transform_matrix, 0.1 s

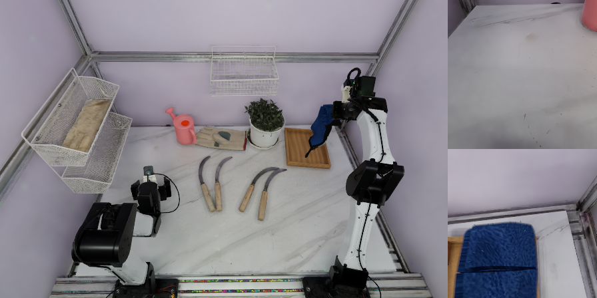R 593 -412 237, 69 -8 -72, -11 -99 0, 9. L 369 337 77, 90 24 -37, 22 -97 -11, 93. Camera -127 64 887, 63 -1 -78, -1 -100 1
right matrix: 0.718 -0.115 0.686 0.593 -0.083 -0.993 -0.079 -0.412 0.691 0.000 -0.723 0.237; gripper: 0.009
left matrix: 0.389 0.216 0.896 0.369 -0.020 -0.970 0.242 0.337 0.921 -0.112 -0.373 0.077; gripper: 0.093

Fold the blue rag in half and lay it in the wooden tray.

right matrix: 0.718 -0.116 0.686 0.592 -0.083 -0.993 -0.081 -0.412 0.691 0.001 -0.723 0.239; gripper: 0.000
left matrix: 0.388 0.216 0.896 0.369 -0.020 -0.970 0.242 0.337 0.921 -0.112 -0.372 0.077
